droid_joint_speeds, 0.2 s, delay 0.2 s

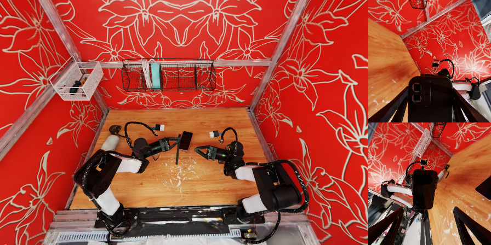R joints 12 84 21 63 -63 56, 268 -94 185, 27 96 0, 55 -15 -82, 93. L joints -28 99 35 72 44 -66, 310 9 210, 31 -94 11, -49 -6 87, 74. Camera -131 -14 866, 65 -1 -76, -2 -100 0

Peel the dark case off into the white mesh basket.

[-0.32, -0.15, 0.26, -1.68, -0.26, -1.83, 0.00, -0.06, 0.07, 0.15, -0.34, 0.27, 0.73, 0.65]
